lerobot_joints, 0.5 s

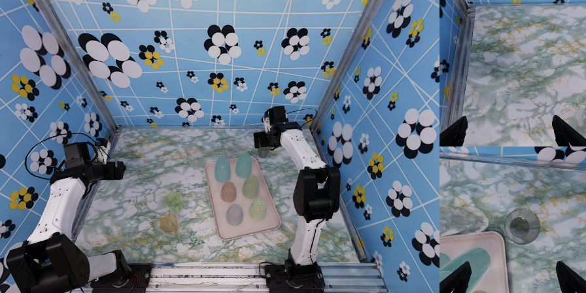R joints 6 112 99 -45 0 -1, 498 -254 167, 52 5 -85, 10 -99 1, 91. L joints 18 73 60 -37 12 14, 341 382 193, 64 1 -77, 0 -100 -1, 91. Camera -112 -50 876, 63 1 -77, 0 -100 -1
{"right_j1.pos": 5.9, "right_j2.pos": 112.0, "right_j3.pos": 99.3, "right_j4.pos": -45.4, "right_j5.pos": 0.2, "right_j6.pos": -0.7, "right_grip.pos": 99, "left_j1.pos": 18.4, "left_j2.pos": 73.2, "left_j3.pos": 59.8, "left_j4.pos": -37.2, "left_j5.pos": 11.6, "left_j6.pos": 14.3, "left_grip.pos": 100}

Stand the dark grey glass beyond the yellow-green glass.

{"right_j1.pos": 4.5, "right_j2.pos": 114.7, "right_j3.pos": 94.7, "right_j4.pos": -34.8, "right_j5.pos": 0.6, "right_j6.pos": 0.9, "right_grip.pos": 100, "left_j1.pos": 18.4, "left_j2.pos": 73.2, "left_j3.pos": 59.8, "left_j4.pos": -37.2, "left_j5.pos": 11.6, "left_j6.pos": 14.3, "left_grip.pos": 100}
